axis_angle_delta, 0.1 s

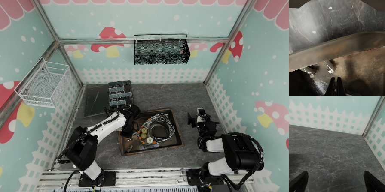R 366 -318 112, 98 0 -21, 3 -99 15, 92. L 242 140 76, 1 0 -100, 98 -20 1, 0. Camera -86 55 886, 62 -2 -79, -1 -100 1

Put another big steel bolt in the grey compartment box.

right position: 0.0 0.0 0.0
left position: -0.1 0.0 -0.3; rotation: 0.54 0.84 -0.03 0.8
